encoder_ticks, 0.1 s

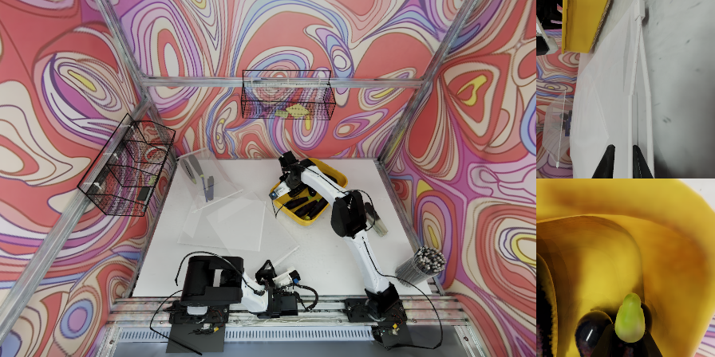R joints 30 144 133 -59 3 -97, 495 -27 55, 31 13 -94, 75 58 33, 23. L joints -91 104 33 -11 -66 -9, 153 65 21, 91 -5 -41, -41 -28 -87, 13. Camera -137 73 892, 64 -1 -77, -1 -100 0
2391,3691,3565,1375,2077,939,23,1017,3231,2426,1917,1298,1944,13

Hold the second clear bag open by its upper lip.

2391,3691,3565,1375,2077,940,18,1022,3212,2429,1947,1318,1964,13
